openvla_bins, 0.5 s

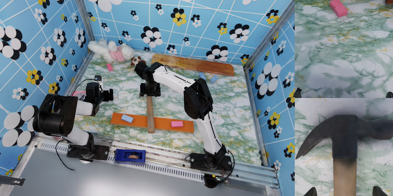R 14 -14 939, -3 43 90, 100 -1 4, 65. L -260 -45 966, 5 -41 91, 100 2 -4, 91. Camera 851, 2 -54 -84

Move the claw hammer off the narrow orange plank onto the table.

128 143 150 129 129 127 181 128 128 128 128 128 128 255
